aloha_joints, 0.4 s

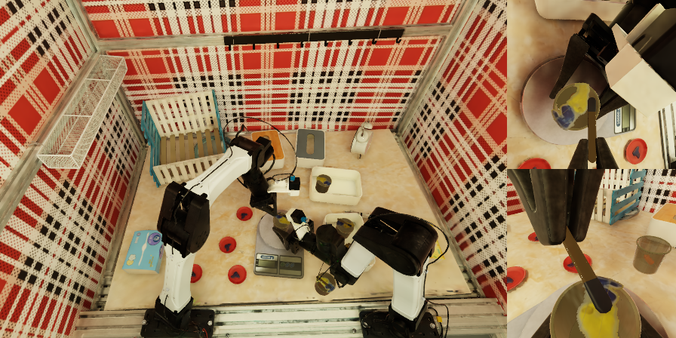R joints 47 112 22 77 -1 0, 280 2 73, 65 73 -22, 74 -67 -1, 52. L joints -31 118 105 -81 31 61, 286 32 150, -30 -43 -85, -95 8 30, 5. Camera -128 67 885, 62 3 -79, 1 -100 -3
[-0.536, 2.053, 1.835, -1.409, 0.544, 1.073, 0.06, 0.823, 1.947, 0.380, 1.342, -0.025, -0.004, 0.61]

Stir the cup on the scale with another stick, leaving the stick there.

[-0.469, 2.128, 1.827, -1.408, 0.528, 1.071, 0.00, 0.823, 1.947, 0.380, 1.342, -0.025, -0.004, 0.55]
